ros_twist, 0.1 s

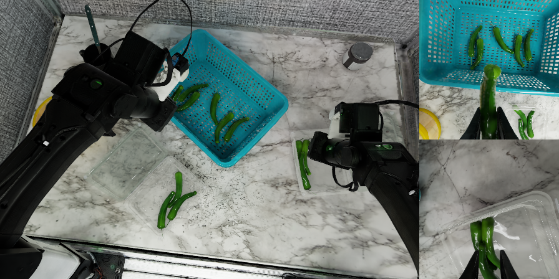R 359 -260 69, 32 11 -94, -16 -97 -17, 22. L 378 126 190, 32 -20 -93, -55 -84 -1, 18. Camera 148 -3 756, 28 3 -96, 11 -99 0

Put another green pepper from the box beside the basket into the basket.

right_twist: {linear: {x: 0.000, y: 0.007, z: -0.054}, angular: {x: -0.02, y: 0.13, z: 0.03}}
right_gripper: {position: 0.022}
left_twist: {linear: {x: 0.143, y: -0.084, z: -0.195}, angular: {x: 0.00, y: 0.00, z: 0.00}}
left_gripper: {position: 0.016}
